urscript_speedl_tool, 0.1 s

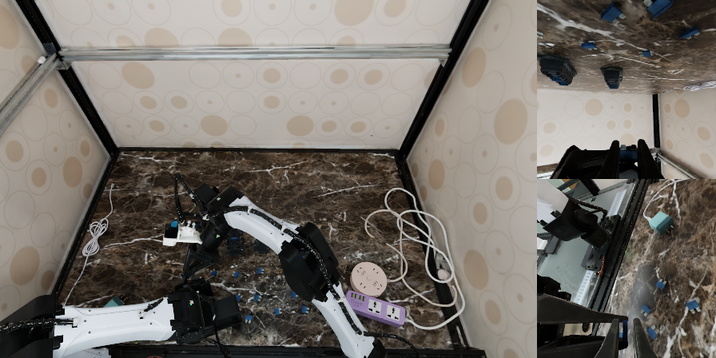R -215 781 318, -61 57 -56, -29 49 82, 13. L -209 797 295, -28 57 77, -94 0 -34, 16. Camera 929, -1 79 62, 100 1 0

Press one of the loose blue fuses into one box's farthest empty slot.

speedl(in_tool([-0.006, -0.004, 0.006, -0.01, 0.01, -0.02]), a=5) # right
rq_move(219) # right
speedl(in_tool([0.000, 0.000, 0.000, 0.00, 0.00, 0.00]), a=5) # left
rq_move(230) # left
